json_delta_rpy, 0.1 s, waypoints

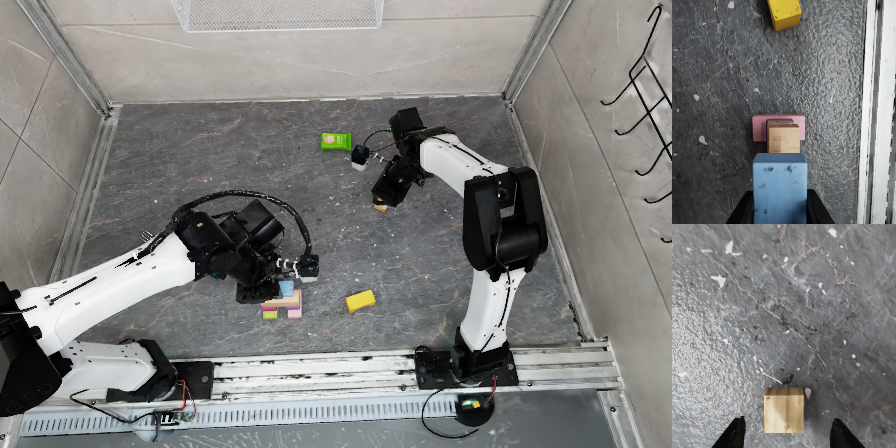R 399 -170 52, 16 28 -95, 86 -51 -1, 50. L 148 68 121, -1 -32 -95, -100 1 1, 28. Camera -108 -29 862, 47 -3 -88, -4 -100 1

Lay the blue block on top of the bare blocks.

{"right": {"position": {"x": 0.3, "y": -0.3, "z": 0.5}, "rotation": {"roll": -0.2, "pitch": -0.2, "yaw": 0.6}, "grip": 0.55}, "left": {"position": {"x": -2.9, "y": -2.8, "z": -12.2}, "rotation": {"roll": 0.1, "pitch": -0.5, "yaw": -0.1}, "grip": 0.19}}
